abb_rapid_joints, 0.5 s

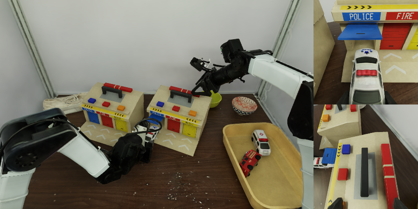R joints 16 122 116 -47 -36 -36, 490 -154 217, 31 69 -66, 90 -43 -2, 59. L joints -54 119 50 46 -27 -11, 354 45 57, 85 -39 -36, -42 -91 -1, 39. Camera -177 16 669, 78 -1 -63, -1 -100 0
T_ROB_R: MoveAbsJ [16.4,122.3,116.5,-46.8,-35.7,-35.5], vmax, fine, tool0;
T_ROB_R: g_MoveTo 58.7;
T_ROB_L: MoveAbsJ [-53.8,119.3,49.5,46.4,-26.8,-10.5], vmax, fine, tool0;
T_ROB_L: g_MoveTo 38.7;

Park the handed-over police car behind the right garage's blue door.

T_ROB_R: MoveAbsJ [17.6,122.3,112.6,-42.5,-34.5,-34.7], vmax, fine, tool0;
T_ROB_R: g_MoveTo 39.8;
T_ROB_L: MoveAbsJ [-49.6,126.1,57.0,44.7,-21.8,-9.9], vmax, fine, tool0;
T_ROB_L: g_MoveTo 0.0;
